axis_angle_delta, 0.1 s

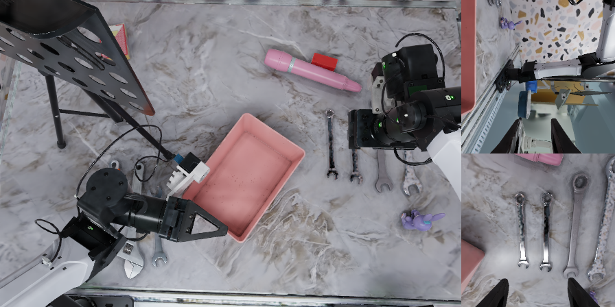R 361 -253 128, 20 0 -98, 0 -100 0, 60. L 171 25 177, -19 -98 -6, -1 -6 100, 33. Camera 149 0 755, 26 2 -97, 3 -100 -1

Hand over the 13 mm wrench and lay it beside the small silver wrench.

done
